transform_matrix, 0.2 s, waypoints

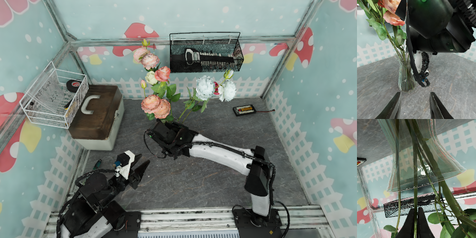R 344 40 259, 90 -14 -41, 27 92 28, 4. L 160 172 276, 76 -63 -12, -64 -77 1, 35. Camera -126 52 889, 61 -2 -79, -2 -100 1
right matrix: -0.340 0.272 0.900 0.344 0.367 0.920 -0.139 0.040 -0.866 0.283 -0.412 0.259; gripper: 0.004
left matrix: 0.103 -0.636 0.765 0.160 -0.070 -0.771 -0.632 0.172 0.992 0.011 -0.124 0.276; gripper: 0.035

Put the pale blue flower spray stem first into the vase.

right matrix: -0.350 0.284 0.892 0.345 0.325 0.930 -0.169 0.032 -0.878 0.231 -0.418 0.255; gripper: 0.000
left matrix: 0.103 -0.637 0.764 0.159 -0.070 -0.771 -0.633 0.172 0.992 0.011 -0.124 0.276; gripper: 0.036
